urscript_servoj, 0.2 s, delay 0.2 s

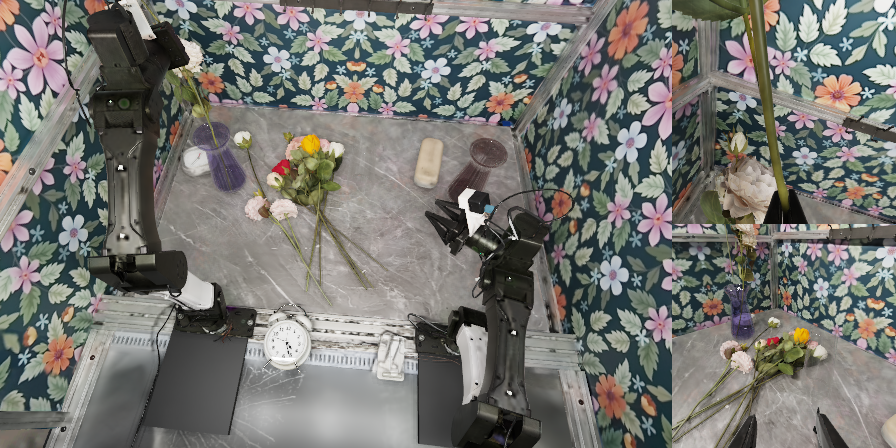R joints -12 32 28 -7 -64 -10, 219 -199 278, 61 78 -11, 79 -62 0, 35. L joints 10 84 110 -34 2 -15, 427 364 513, 98 12 -15, 16 -95 25, 4. Camera -183 -6 946, 46 3 -89, 8 -100 1
servoj([-0.2046, 0.5662, 0.4970, -0.1304, -1.1214, -0.1710]) # right
rq_move(159) # right
servoj([0.1706, 1.4679, 1.9164, -0.5869, 0.0358, -0.2655]) # left
rq_move(244) # left

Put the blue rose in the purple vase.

rq_move(162) # right
servoj([0.1768, 1.3787, 1.5909, -0.3828, 0.0361, -0.2343]) # left
rq_move(255) # left
